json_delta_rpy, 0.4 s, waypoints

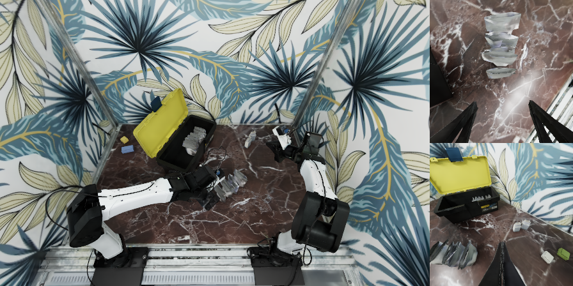R 401 -301 235, 69 62 -38, 67 -74 0, 0. L 216 -44 132, 30 -39 -87, -78 -62 1, 83. Camera -118 -58 894, 62 -1 -78, -1 -100 0

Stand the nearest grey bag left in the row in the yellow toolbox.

{"right": {"position": {"x": -0.8, "y": 0.5, "z": 0.3}, "rotation": {"roll": 0.2, "pitch": 0.2, "yaw": -0.1}}, "left": {"position": {"x": -3.1, "y": 2.0, "z": -11.5}, "rotation": {"roll": 1.2, "pitch": 0.5, "yaw": 1.6}, "grip": 0.90}}
